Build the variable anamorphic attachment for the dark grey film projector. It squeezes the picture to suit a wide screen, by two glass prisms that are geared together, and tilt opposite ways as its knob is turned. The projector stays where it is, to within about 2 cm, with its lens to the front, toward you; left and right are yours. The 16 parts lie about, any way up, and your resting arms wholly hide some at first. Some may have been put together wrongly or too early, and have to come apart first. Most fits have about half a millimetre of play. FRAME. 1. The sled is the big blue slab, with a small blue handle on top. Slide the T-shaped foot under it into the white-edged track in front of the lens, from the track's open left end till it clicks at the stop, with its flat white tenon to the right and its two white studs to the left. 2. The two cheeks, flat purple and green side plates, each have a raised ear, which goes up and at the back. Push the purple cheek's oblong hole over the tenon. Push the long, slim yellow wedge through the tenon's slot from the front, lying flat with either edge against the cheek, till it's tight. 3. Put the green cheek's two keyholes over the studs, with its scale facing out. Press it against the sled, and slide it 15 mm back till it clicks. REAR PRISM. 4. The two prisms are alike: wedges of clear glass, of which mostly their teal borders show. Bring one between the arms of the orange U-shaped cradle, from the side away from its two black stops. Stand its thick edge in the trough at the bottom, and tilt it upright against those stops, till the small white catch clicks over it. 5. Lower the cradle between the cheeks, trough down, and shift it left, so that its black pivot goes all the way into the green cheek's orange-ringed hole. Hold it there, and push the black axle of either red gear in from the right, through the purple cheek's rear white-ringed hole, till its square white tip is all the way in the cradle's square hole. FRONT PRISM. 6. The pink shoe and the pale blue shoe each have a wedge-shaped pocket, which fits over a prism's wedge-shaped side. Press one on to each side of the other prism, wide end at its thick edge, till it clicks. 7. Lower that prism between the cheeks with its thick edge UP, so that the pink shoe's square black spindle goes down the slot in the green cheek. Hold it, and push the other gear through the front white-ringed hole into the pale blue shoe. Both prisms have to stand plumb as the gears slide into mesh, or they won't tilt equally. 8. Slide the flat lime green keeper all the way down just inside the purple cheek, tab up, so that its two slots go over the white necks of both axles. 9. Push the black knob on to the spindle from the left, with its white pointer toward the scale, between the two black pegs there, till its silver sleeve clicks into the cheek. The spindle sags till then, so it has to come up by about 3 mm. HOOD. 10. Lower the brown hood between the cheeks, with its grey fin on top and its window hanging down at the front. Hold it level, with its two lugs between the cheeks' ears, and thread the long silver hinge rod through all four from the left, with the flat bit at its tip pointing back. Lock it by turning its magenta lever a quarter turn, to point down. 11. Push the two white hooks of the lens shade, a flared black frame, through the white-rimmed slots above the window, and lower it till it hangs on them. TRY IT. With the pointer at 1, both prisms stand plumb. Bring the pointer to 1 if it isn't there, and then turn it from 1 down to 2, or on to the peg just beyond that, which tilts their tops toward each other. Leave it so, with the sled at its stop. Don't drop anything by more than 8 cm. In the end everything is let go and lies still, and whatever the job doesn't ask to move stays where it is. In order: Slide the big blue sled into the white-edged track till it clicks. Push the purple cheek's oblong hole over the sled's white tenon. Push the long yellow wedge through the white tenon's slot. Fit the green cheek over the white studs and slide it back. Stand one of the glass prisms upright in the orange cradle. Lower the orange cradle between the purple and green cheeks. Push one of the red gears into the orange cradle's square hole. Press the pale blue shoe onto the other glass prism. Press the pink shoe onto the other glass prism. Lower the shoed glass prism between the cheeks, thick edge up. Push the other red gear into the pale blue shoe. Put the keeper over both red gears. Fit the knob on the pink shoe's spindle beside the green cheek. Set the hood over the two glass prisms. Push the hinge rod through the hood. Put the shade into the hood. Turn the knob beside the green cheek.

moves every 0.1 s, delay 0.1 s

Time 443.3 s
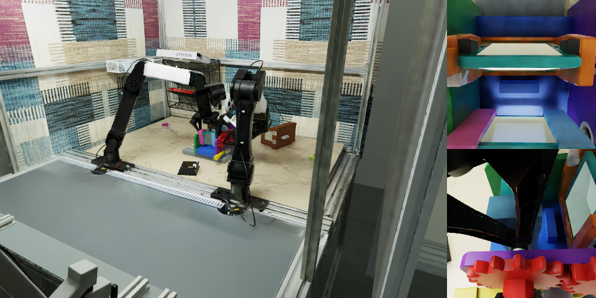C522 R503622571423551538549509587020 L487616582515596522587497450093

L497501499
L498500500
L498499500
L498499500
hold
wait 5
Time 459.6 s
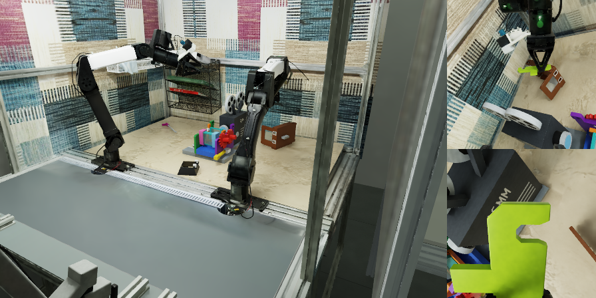C522 R543591609462580546592537510032 L478546596594531517497556417041

R459459504512495509490
R467463504511496507490
R466461502511495508490
R464461501511495509490
R458460499511494510490
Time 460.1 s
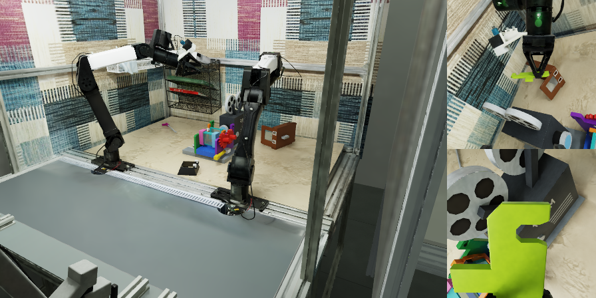C522 R531584609454574548588545515032 L478546596594531517497556417041

R466464499510494508490
R465461498511494508490
R465460496511494509490
R458458493511493510490
R466462495510494508490
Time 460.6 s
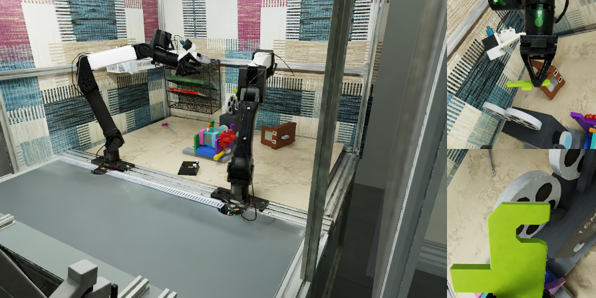C522 R518578607444568547582553521032 L478546596594531517497556417041

R466461493510493509490
R466462491510493510490
R463462489509492511490
R467464490509493509490
R472464491509494508490
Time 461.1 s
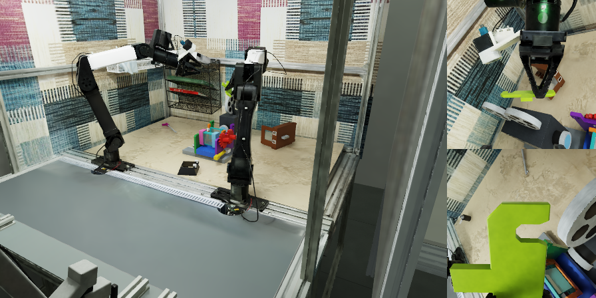C522 R506571604434560545574560528032 L478547596593531517496556417041

R476468491509494507490
R478470491508494507490
R479471491508494506490
R482472492508495506490
R484474493508496505490
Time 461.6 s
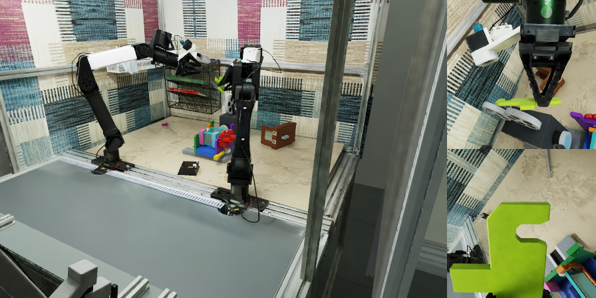C522 R499567601428555543569565533032 L478547596593531517496556417041

R486474493508496504490
R486474494508496504490
R487474494508496504490
R487474494508496504490
R489476495508496503490
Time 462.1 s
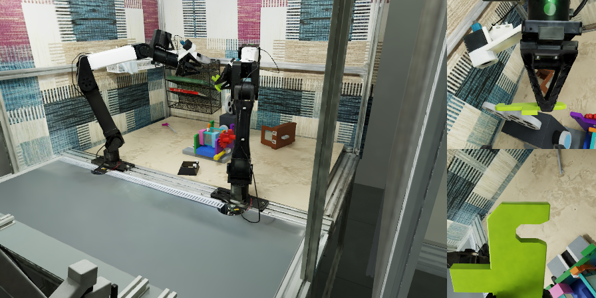C522 R495565599425552541566567534032 L478547596593531517496556417041

R491478496508497503490
R493479496508497502490
R494480497508498502490
R494479497508498502490
R494479497508498502490
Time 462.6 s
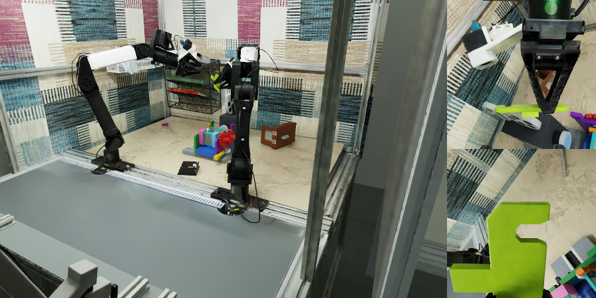C522 R494564599424551541565568535032 L478547596593531517496556417041

R495481497507498502490
R497487498505498501490
R499494500
R500498502
R501499502
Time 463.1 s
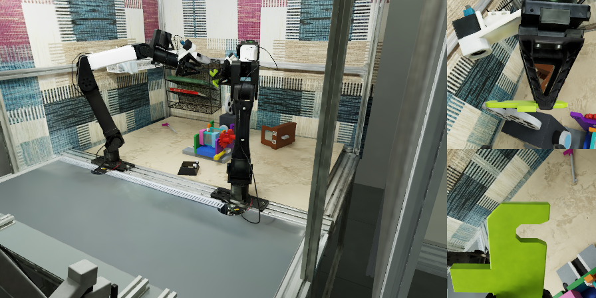C522 R493559597422547542562567540032 L478547596593531517496556417041

R501499502
R501502502
R501503502
R501505502
R501505502
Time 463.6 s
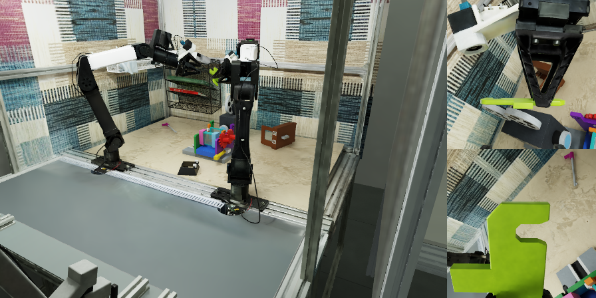C522 R493557597422546543563566542032 L478547596593531517496556417041

R500506501
R500506501
R500505501 L509502500
R501505501 L516503501501500500500
R501505501 L520503502
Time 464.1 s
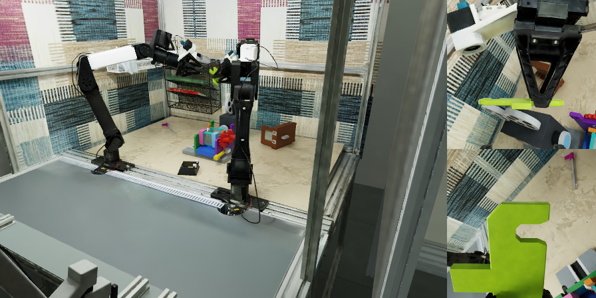C522 R493558598422546543563566542032 L479548595593532516495555417041

R500503501 L518498505503498498500
R500501500 L514490506504497496500
L512484506505497494500
L509483506504497494500
L509484506504497494500
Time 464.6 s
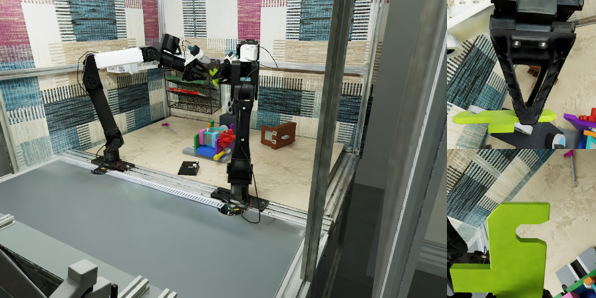C522 R493558598422547542562566541032 L485553595592536515492554416041

L509484506504498494500
L510485506503498495500
L510485506503498495500
L507485505503498495500
L505484504503499495500
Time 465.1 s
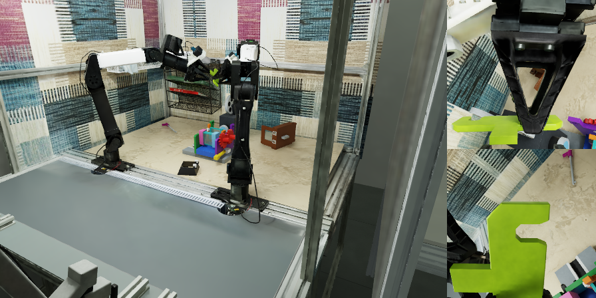C522 R493559598423547543563566541032 L488553596592536516493555417041

L505484503503499495500
L505484503503499495500
L505484503503499494500
L504484503503499495500
L502487502502499496466
L499493502501499498466
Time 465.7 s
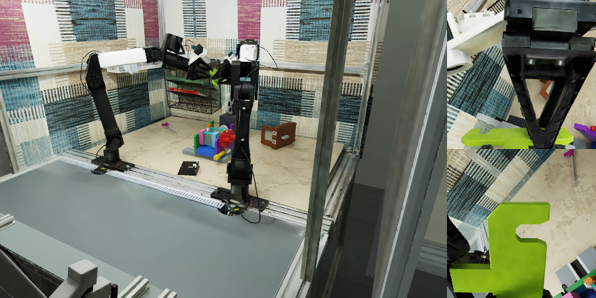C522 R492559598423547542563566541032 L489550596593532517496557418031

R502500500 L499500501500499500485
R502500500 L499501501500499500491
R502500500 L499501501500499500491
L499501501500500500491
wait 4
R500498499501500500516
R499496498502500500516
